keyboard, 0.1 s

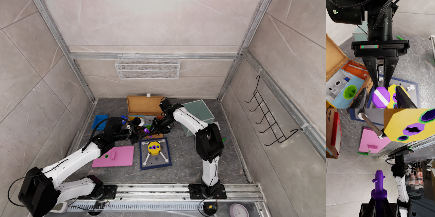R -69 709 404, -76 56 -34, 41 0 -91, 9. L -93 664 393, 85 36 38, 41 1 -91, 40. Camera 905, 1 76 65, 100 -1 0

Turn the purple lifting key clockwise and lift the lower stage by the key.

R> x9 L> a1 f1 x40
